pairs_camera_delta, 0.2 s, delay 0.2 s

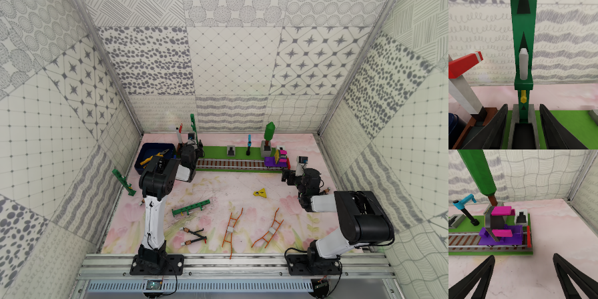R 342 99 938, -2 -45 89, 100 3 4, 92. L -160 -42 1047, 3 -67 75, 100 2 -2, 50. Camera 878, 0 -64 -76

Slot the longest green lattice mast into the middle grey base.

R: position x=+0 y=+0 z=+0 | L: position x=-2 y=-5 z=+17 rotation rx=-1.5 ry=-0.2 rz=+0.4 grip=+1
